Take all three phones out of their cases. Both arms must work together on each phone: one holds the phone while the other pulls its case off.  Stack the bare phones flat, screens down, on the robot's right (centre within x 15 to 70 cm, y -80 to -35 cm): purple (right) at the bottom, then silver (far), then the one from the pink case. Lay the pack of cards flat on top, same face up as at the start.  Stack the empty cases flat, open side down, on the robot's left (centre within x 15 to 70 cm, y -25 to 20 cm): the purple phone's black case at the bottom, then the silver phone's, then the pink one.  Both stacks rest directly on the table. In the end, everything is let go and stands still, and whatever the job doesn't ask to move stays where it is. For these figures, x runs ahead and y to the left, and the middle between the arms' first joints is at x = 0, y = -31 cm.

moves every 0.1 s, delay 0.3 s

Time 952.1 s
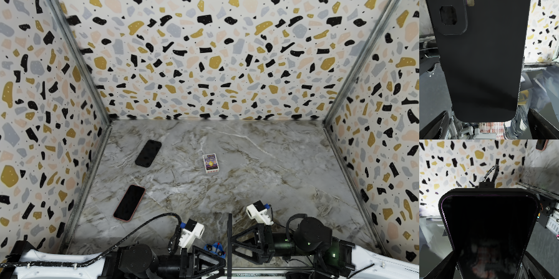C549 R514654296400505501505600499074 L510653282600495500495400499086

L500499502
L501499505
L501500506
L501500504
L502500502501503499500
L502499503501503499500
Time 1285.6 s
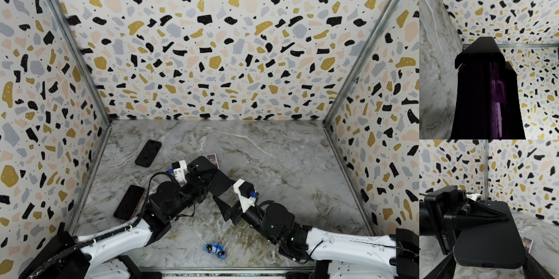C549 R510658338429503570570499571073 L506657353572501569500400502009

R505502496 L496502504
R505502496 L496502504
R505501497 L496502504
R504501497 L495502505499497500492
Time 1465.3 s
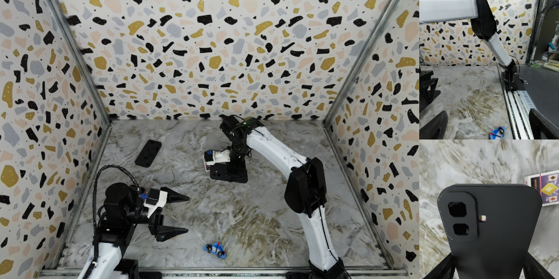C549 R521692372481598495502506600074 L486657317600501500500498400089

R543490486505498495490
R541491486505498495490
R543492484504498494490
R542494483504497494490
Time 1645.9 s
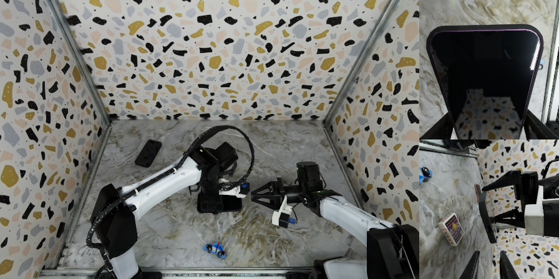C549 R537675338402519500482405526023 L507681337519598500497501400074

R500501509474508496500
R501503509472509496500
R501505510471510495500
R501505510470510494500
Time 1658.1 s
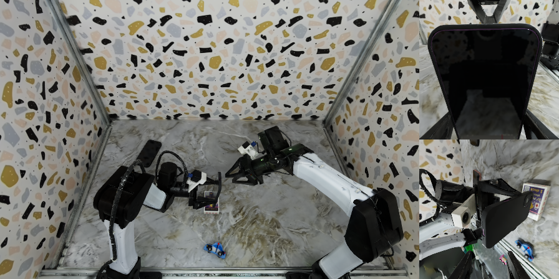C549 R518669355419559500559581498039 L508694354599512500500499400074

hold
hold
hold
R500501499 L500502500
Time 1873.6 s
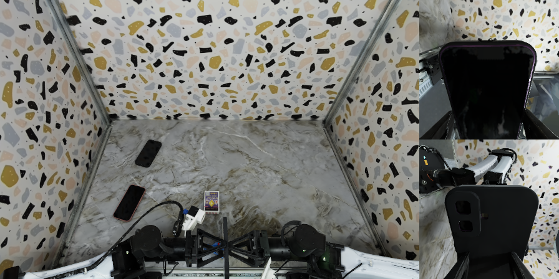C549 R512661293400503500497400501045 L511660295600501502501400501074

R488502493499496497500 L512510493498504506500
R488502493499496497500 L512510493498504506500
R488501493499496497500 L512510493498504506500
R488502493499496497500 L512510493498504506500
R488502494499496497500 L512510493498504506500
R488501494499496497500 L512510493498504506500
R488502493499496497500 L512510493498504506500
R488502493499496497500 L512510493498504506500
R488502493499496497500 L512510493498504506500
R488502494499496497500 L512510493498504506500
R488502494499496497500 L512510493498504506500
R488502493499496497500 L512510493498504506500
R488502493499496497500 L512510493498504506500
R488502493499496497500 L512510493498504506506
R488502493499496497500 L512510493498504506500
R488502494499496497500 L512510493498504506500
R488502494499496497500 L512510493498504506500
R488502493499496497500 L512510493498504506500
R488501493499496497500 L512510493498504506500
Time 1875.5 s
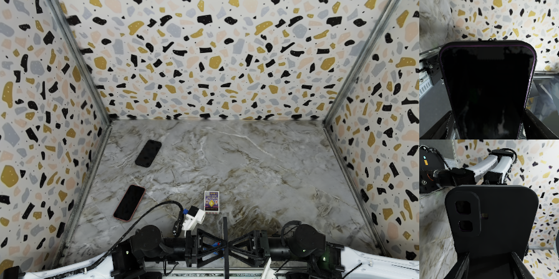C549 R512661293400503500497400501045 L511660295600501502501400501074

R488501494499496497500 L512510493498504506500
R488502494499496497500 L512510493498504506500
R488502494499496497500 L512510493498504506500
R488502493499496497500 L512510493498504506500
R488502493499496497500 L512510493498504506500
R488502494499496497500 L512510493498504506500
R488502493499496497500 L512510493498504506500
R488502494499496497500 L512510493498504506500
R488502494499496497500 L512510493498504506500
R488502493499496497500 L512510493498504506500
R488502493499496497500 L512510493498504506500
R488502494499496497500 L512510493498504506500
R488501494499496497500 L512510493498504506490
R488502493499496497500 L512510493498504506490
R488502493499496497500 L512510493498504506490
R488502493499496497500 L512510493498504506490
R488502494499496497500 L512510493498504506490
R488502494499496497500 L512510493498504506490
R488501494499496497500 L512510493498504506490
R488501494499496497500 L512510493498504506490
R488502494499496497500 L512510493498504506490
R488502493499496497500 L512510493498504506490
R488502493499496497500 L512510493498504506490
R488502494499496497500 L512510493498504506490
R488501494499496497500 L512510493498504506490
R488502494499496497500 L512510493498504506490
R488502493499496497500 L512510493498504506490
R488502493499496497500 L512510493498504506490
R488501494499496497500 L512510493498504506490
R488502494499496497500 L512510493498504506490
R489501494499497497500 L511509494498504505490
R490501494499497497500 L510508494498504505490
R491501495500497498500 L510507495498503504490
R492500495500497498500 L509506495498503504490
R493499496 L508506496499503504490
R493499496500498499500 L508505496499503503490
R493499496 L508505496499503503490
R493499496 L508505496499503503490
R493499496 L508505496499503503490
R493499496 L508505496499503503490
R493499496 L508505496499503503490
R493499496 L508505496499503503490
R493499496 L508505496499503503490
R493499496 L508505496499503503490
R493499496 L508505496499503503490
R493499496 L508505496499503503490
R493500496 L508505496499503503490
R493500496 L508505496499503503490
R493499496 L508505496499503503490
R494499496 L507504496499502503490
R495499497 L506503497499502502490
R496498497 L506502497
R497498498500499500500 L505501497
R496498498 L505502497
R496498498 L505502497
R496498497 L505502497
R496498497 L505502497
R496498497 L505502497
R497498497 L505502497
R497498497 L505502497
R496498497 L505502497
R496498497 L505501497
R496498497 L505502497
R496498497 L505502497
R497498497 L505502497
R496498497 L505502497
R498497497 L504501498500501501490
R499497498501499501500 L504500498
R499497498 L503500498
R499497498 L503499498
R498497498 L503499498
R498497498 L503499498
R498497498 L503499499
R498497498 L503500499
R498497498 L503500499
R498497498 L503499499
R498497498 L503499499
R498497498 L503499499
R498497498 L503499499
R498497498 L503499499
R498497498 L503500499
R498497498 L503500499
R498497498 L503499499
R500497499 L502499499500501500490
R501496499 L502498499
R501496499 L501498499501500499490
R501496500 L501497500
R500497500 L501497500
R500497499 L501497499
R500497498 L501498499
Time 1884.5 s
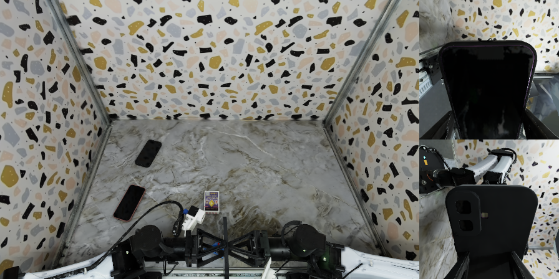C549 R513661293400503500497400501045 L511659295600501501501400501074

R500497499 L501497499
R500497500 L501497499
R500497500 L501497499
R500497499 L501497499
R500497498 L501497499
R500497499 L501497499
R500497499 L501497499
R500497499 L501498499
R500497499 L501498499
R500497499 L501498499
R503497500501500501540 L501498499
R506497499501500501540 L501497499
R508499500500500500530 L501494499
R508504499499499497510 L501492499502501497490
R507498499499499497505 L501494499
R504493500499500496500 L501497499
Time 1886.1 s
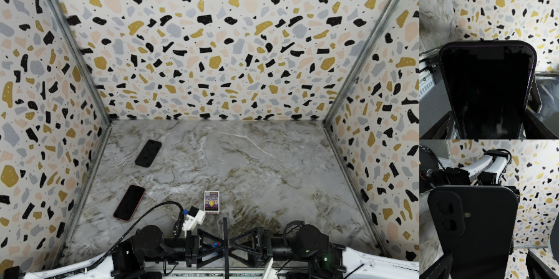C549 R513658293400499500501400500085 L511661295600503501503400502074

R502487500499500496500 L500498500
R501480501499500497500
R502479501
R503481501499500497500
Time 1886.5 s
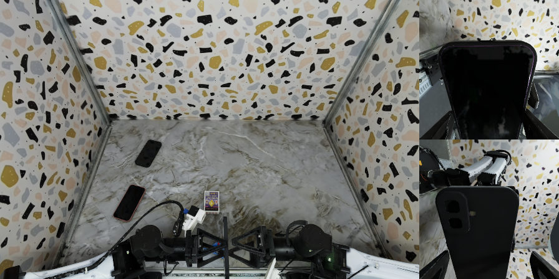C549 R514657293400500500500400500092 L511659295600500501500400501074

R503489500499500496500
R503496500499500496500
R503502500499500496500
R503502500499500497500
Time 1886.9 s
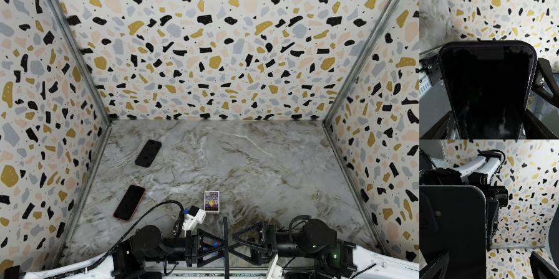C549 R514649293400499500501400500092 L511659294600500501500400500074

R503500500
R503498500
R502498500
hold
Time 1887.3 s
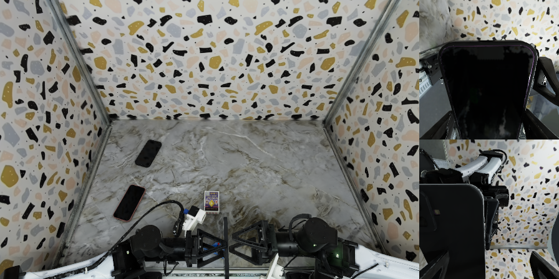C549 R514649293400502500498400501092 L511659294600500501500400500074

hold
hold
hold
hold
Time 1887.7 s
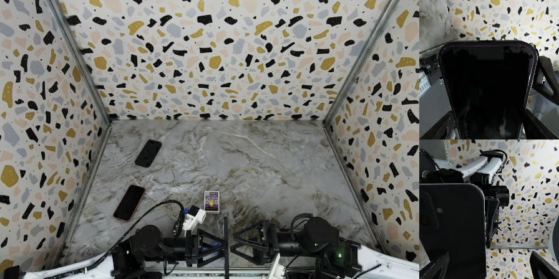C549 R515649293400503500497400501092 L511659294600500501500400500074

R497499500
R495499500
R493498500
R492496500
R494495501
R496494499502500503500
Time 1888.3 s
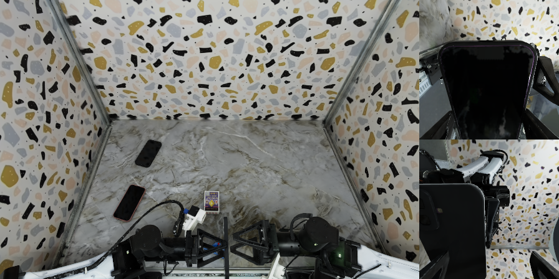C549 R515649293400503500497400502092 L511659294600500501500400500074

R498493499502500503500
R498493499502500503500
R499494499502500503500
R499494499502500503500
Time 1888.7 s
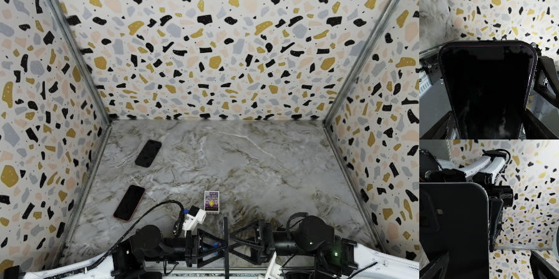C549 R513650293400505499495400502092 L511659294600501501501400500074

R499495499
R499497500
hold
hold
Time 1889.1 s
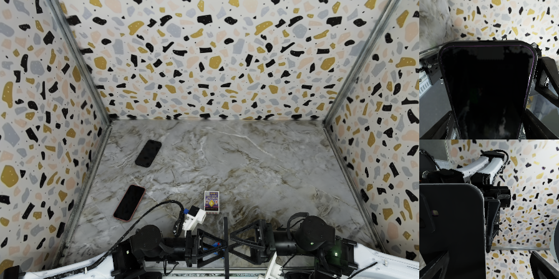C549 R513649293400503499497400501092 L511659294600501501501400500074

hold
hold
hold
R500500500 L501500500
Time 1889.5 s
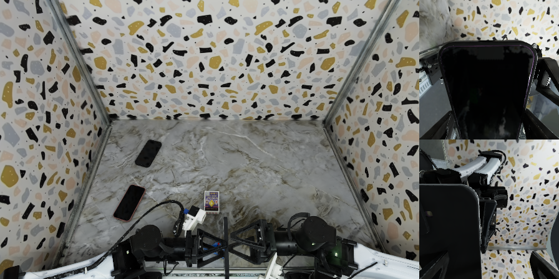C549 R513648293400501499499400500092 L511659294600501501501400500074

R499499500 L501501499
R499498500500500501500
R499498499
R499497499
R499498499
R499498499
R499498499
R499498499
R499498499
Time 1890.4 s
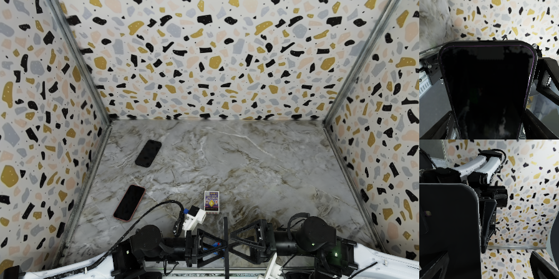C549 R513648293400501500499400500092 L511659294600501501500400500074

R499498499
R499498499
R499498499
R500498499
R499498499
R499498499
R499498499
R499497499 L501501500499501501490
R499496499500499502500
R499495499
R499494499
R499494499
R499494499
R499494499
R499494499
R499494499
R499494499
R499494499
R499494499
R499494499
R499494499
R499494499
R499494499
R499494499
R498493499501499503500 L501501500
R498492499501499503500 L502502500
R498491499501499504500 L502502500
R498490498501499504500 L502502500
R498490498501499504500 L502502500
R498491499501499504500 L502502500
R498490499501499504500 L502502500
R498490498501498504500 L502502500
R498490498501498504500 L502502500
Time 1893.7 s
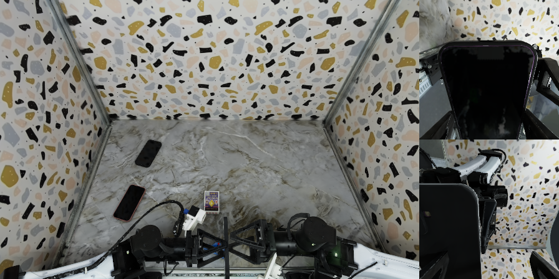C549 R513648293400501500499400500092 L511659294600500501500400500074

R498490498501499504500 L502502500
R498490499501499504500 L502502500
R498490499501499504500 L502502500
R498490498501498504500 L502502500
R498490498501498504500 L502502500
R498490498501499504500 L502502500
R498490499501499504500 L502502500
R498490499501499504500 L502502500
R498489498501498504500 L502502500
R498489498501498505500 L502503499
R497488498501498505500 L502503499
R497487499502499505500 L502503499
R497487499502499506500 L502503499
R497487499501499505500 L502503499
R497487498501498505500 L502503499
R497487498502498505500 L502503499
R497487498502498505500 L502503499
R497487498501499505500 L502503499
R497487499501499506500 L502503499
R497487499501499505500 L502503499
R497487498502498505500 L502503499
R497487498502498505500 L502503499
R497487498502498505500 L502503499
R497487498502499506500 L502503499
R497487499501499505500 L502503499
R497486498502498506500 L503503499499501502490
R497485498502498506500 L503503499
R497484498502498507500 L503503499
R496483498502498507500 L503504499
R496483498502499507500 L503504499
R497483498502499507500 L503503499
R497483498502498507500 L503503499
R497483498502498507500 L503503499
R497483498502498507500 L503503499
R497483498502498507500 L503503499
R497483498502498507500 L503504499
R497483498502499507500 L503503499
R497483498502499507500 L503504499
R497483498502499507500 L503503499
R497483497502498507500 L503503499
R497483498502498507500 L503504499
R497483497502498507500 L503503499
R496482497502498507500 L503504499
R496481497502498508500 L504504498498501502490
R496480497502498508500 L504504498498501502490
R496480497503498508500 L503504498498501502490
R496479497503498508500 L503504499498501502490
R496480497503498508500 L503504499498502503490
R496479497503498508500 L503504499498501502490
R496479497503498508500 L503504499498501502490
R496479497503498508500 L503504499498501502490
R496479497503498508500 L503504499498501502490
R496479497503498508500 L503504499498501502490
R496480497503498508500 L503504499498501502490
R496480497503498508500 L503504499498501503490
R496479497503498508500 L503504499498501502490
R496480497503498508500 L503504499498501502490
R496480497502498508500 L503504499498501502490
R496480497503498508500 L503504499498501503490
R500500500500500500500 L500500500500500500490
hold
R501505501
R500505501
R500505500
R503505500
R506505500
R509505500
R510508500
R508510501
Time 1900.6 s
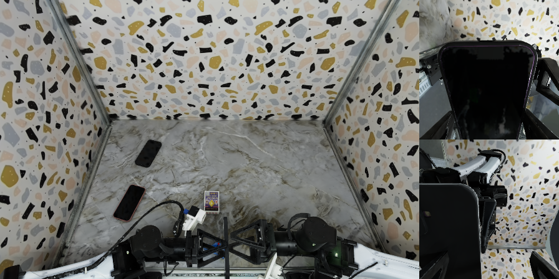C549 R513647293400501500499400500092 L511659294600500501500400500074

R505516501499500496500
R502520501498499494500
R502521501498499494500
R501521501498499494500
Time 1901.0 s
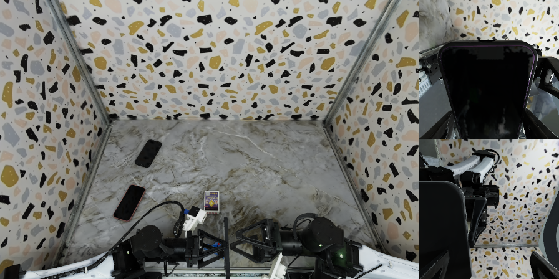C549 R515644293400496501504400498092 L512659294600500501500400500074

R501521501498500494500
R501519500498500494500
R501514500498500496500
R500508500
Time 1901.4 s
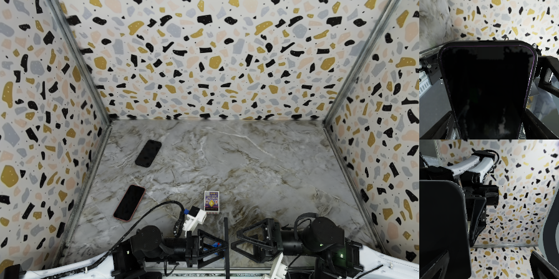C549 R515645293400497500503400498092 L512659294600500501500400500074

R500503500
hold
hold
hold
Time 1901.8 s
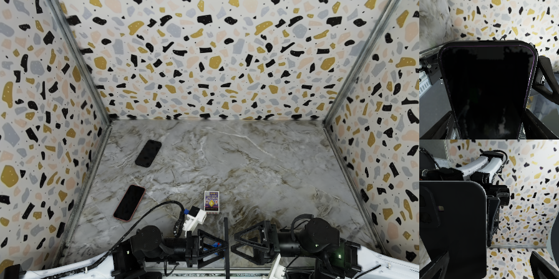C549 R515650293400502500498400500092 L512659294600500501500400500074

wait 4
R500505498
R499511495
R499515493500499500500
R498513493
R498508495
R498505495501501504500
